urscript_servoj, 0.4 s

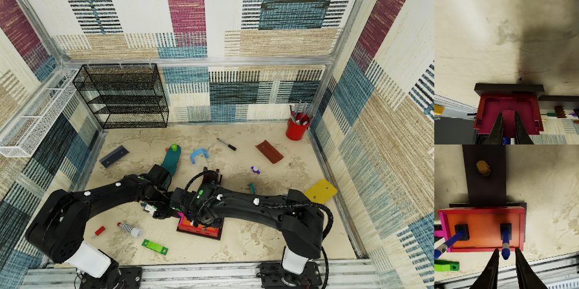R joints 66 96 74 -64 15 79, 168 -34 112, 24 -5 -97, -24 -97 -1, 22. L joints -29 92 49 -38 30 -109, 209 92 52, -13 -51 -85, 97 -22 -1, 11. Camera -122 -65 881, 63 0 -77, -3 -100 -2
servoj([1.1606, 1.6837, 1.2904, -1.1141, 0.2559, 1.3862]) # right
rq_move(195) # right
servoj([-0.5064, 1.5972, 0.8545, -0.6587, 0.5244, -1.8943]) # left
rq_move(224) # left

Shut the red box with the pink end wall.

rq_move(196) # right
servoj([-0.5021, 1.6118, 0.8439, -0.6431, 0.5216, -1.8891]) # left
rq_move(255) # left
